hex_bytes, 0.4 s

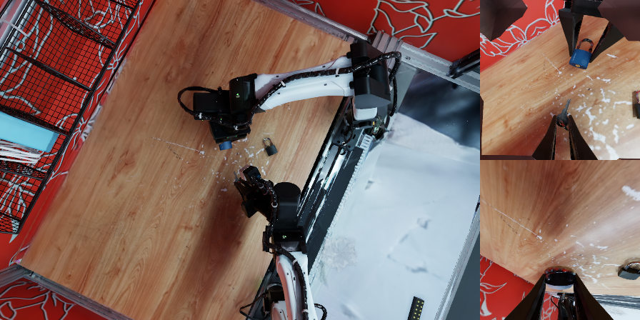R -41 784 121, -20 92 -33, 93 28 23, 37. L 3 781 -5, -63 59 51, 75 30 58, 18. Camera 872, 0 100 8, 100 0 0

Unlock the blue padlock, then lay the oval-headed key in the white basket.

9809857F3679822608FFF9886588C482E77A74AFFF
